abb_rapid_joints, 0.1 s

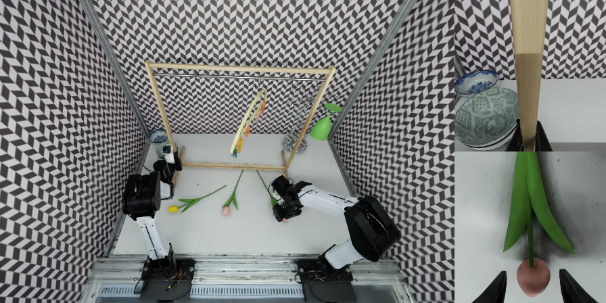R joints 30 90 47 -46 0 13, 211 -179 32, 1 0 -100, 31 -95 1, 56. L joints 8 113 43 63 11 1, 498 344 125, 99 -5 -14, -5 -100 1, 13. Camera -108 72 902, 62 0 -78, 0 -100 0
T_ROB_R: MoveAbsJ [30.3,89.7,47.3,-46.2,0.4,12.6], vmax, fine, tool0;
T_ROB_R: g_MoveTo 55.9;
T_ROB_L: MoveAbsJ [8.2,113.4,42.7,63.3,11.2,1.4], vmax, fine, tool0;
T_ROB_L: g_MoveTo 13.4;

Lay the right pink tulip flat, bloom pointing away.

T_ROB_R: MoveAbsJ [30.4,89.7,46.4,-46.4,0.4,12.6], vmax, fine, tool0;
T_ROB_R: g_MoveTo 50.5;
T_ROB_L: MoveAbsJ [8.2,111.7,42.9,61.8,11.2,1.4], vmax, fine, tool0;
T_ROB_L: g_MoveTo 5.8;
